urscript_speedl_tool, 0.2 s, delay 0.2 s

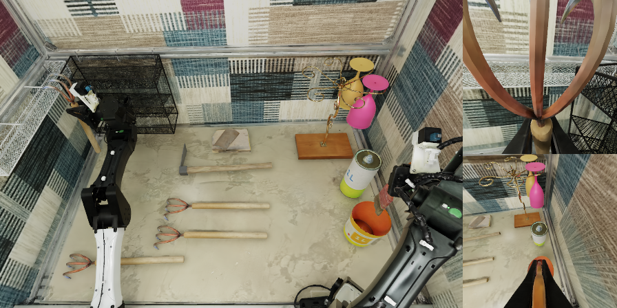R 367 551 349, 15 61 78, 98 -1 -19, 9. L -549 596 655, -99 -10 14, 14 -4 99, 20. Camera 906, -4 80 60, 100 5 0

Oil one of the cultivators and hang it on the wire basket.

speedl(in_tool([0.000, 0.000, 0.000, 0.00, 0.00, 0.00]), a=5) # right
rq_move(255) # right
speedl(in_tool([0.000, 0.000, 0.000, -0.01, -0.01, -0.01]), a=5) # left
rq_move(255) # left
